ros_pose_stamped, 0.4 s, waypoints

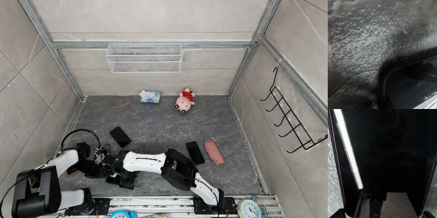R 121 105 25, -1 -1 -100, 99 -17 -1, 72. L 140 251 16, -9 -49 -87, -14 -86 50, 13. Camera -117 -57 888, 64 -1 -77, -1 -100 0
right_pose: {position: {x: 0.1206, y: 0.1055, z: 0.0249}, orientation: {x: 0.765, y: 0.644, z: -0.008, w: 0.002}}
right_gripper: {position: 0.0719}
left_pose: {position: {x: 0.1402, y: 0.2513, z: 0.0164}, orientation: {x: 0.963, y: -0.082, z: -0.027, w: 0.256}}
left_gripper: {position: 0.0135}

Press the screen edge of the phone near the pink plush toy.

right_pose: {position: {x: 0.1198, y: 0.1059, z: 0.0143}, orientation: {x: 0.766, y: 0.643, z: -0.006, w: 0.001}}
right_gripper: {position: 0.0713}
left_pose: {position: {x: 0.1287, y: 0.2607, z: -0.0066}, orientation: {x: 0.970, y: -0.097, z: -0.044, w: 0.217}}
left_gripper: {position: 0.0000}
